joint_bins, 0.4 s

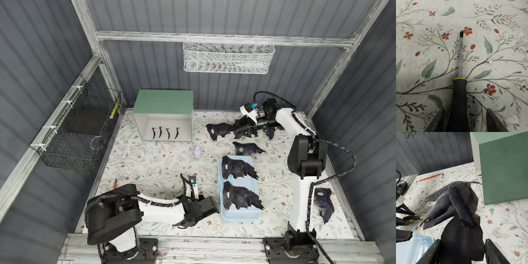R joints 2 131 116 -68 -71 -71, 453 -127 190, -1 95 -31, 97 -6 -22, 46. L joints -70 92 37 -16 -38 -62, 193 70 27, 66 -4 -75, -3 -100 2, 43. Camera -114 58 877, 62 -1 -78, -1 -100 1

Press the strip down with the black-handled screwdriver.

128 128 128 128 128 128 100 128 128 129 126 128 127 41
